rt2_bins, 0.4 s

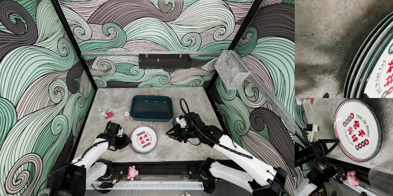R 164 -75 208, 20 72 -67, -19 -64 -74, 27. L 173 187 38, 19 -50 -85, 28 -80 53, 37. Camera -125 53 884, 65 0 -76, 0 -100 0

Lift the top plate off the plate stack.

0 128 128 128 128 128 128 185 128 128 128 128 128 127 151
